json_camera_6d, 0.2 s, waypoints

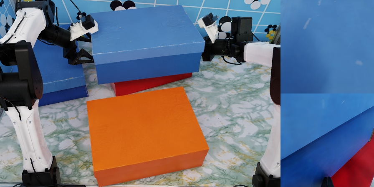R 183 -172 950, -84 -13 53, 51 -54 67, 0. L -166 -148 887, 74 25 63, 17 84 -52, 90. Camera 791, 0 -65 -76
{"right": {"position": [0.183, -0.172, 0.950], "rotation": [-0.202, -0.830, -0.520, 0.511, -0.542, 0.667], "gripper": 0.000}, "left": {"position": [-0.166, -0.148, 0.887], "rotation": [0.654, -0.492, -0.574, 0.168, 0.835, -0.523], "gripper": 0.090}}

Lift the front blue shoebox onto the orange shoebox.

{"right": {"position": [0.152, -0.132, 0.845], "rotation": [-0.160, -0.745, -0.648, 0.419, -0.645, 0.639], "gripper": 0.000}, "left": {"position": [-0.141, -0.122, 0.828], "rotation": [0.556, -0.428, -0.712, 0.070, 0.879, -0.472], "gripper": 0.090}}
